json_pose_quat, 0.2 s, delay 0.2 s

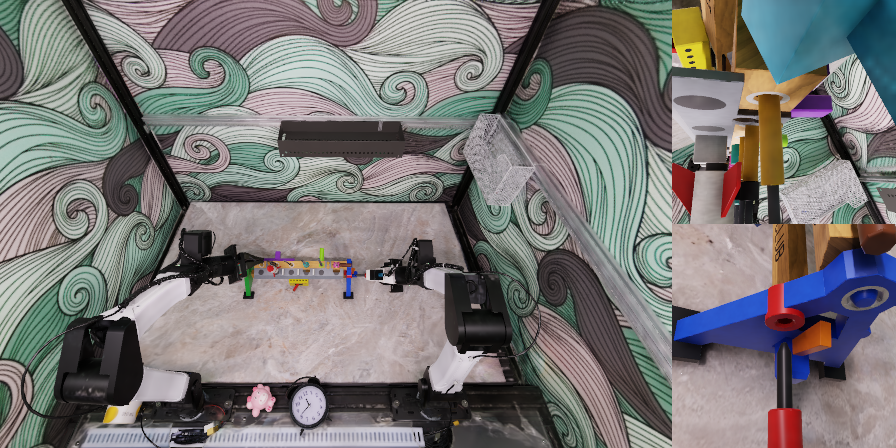R 351 -183 74, 33 75 -57, 87 0 50, 13. L 343 166 170, 46 -74 -49, 86 24 45, 6. Camera -134 -53 896, 65 -1 -76, 0 -100 1
{"right": {"position": [0.351, -0.183, 0.074], "rotation": [0.116, -0.548, -0.696, -0.450], "gripper": 0.013}, "left": {"position": [0.343, 0.166, 0.170], "rotation": [0.492, 0.603, 0.616, -0.118], "gripper": 0.006}}

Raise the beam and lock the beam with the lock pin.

{"right": {"rotation": [0.115, -0.548, -0.696, -0.450], "gripper": 0.000}, "left": {"position": [0.351, 0.168, 0.175], "rotation": [0.430, 0.582, 0.666, -0.183], "gripper": 0.005}}
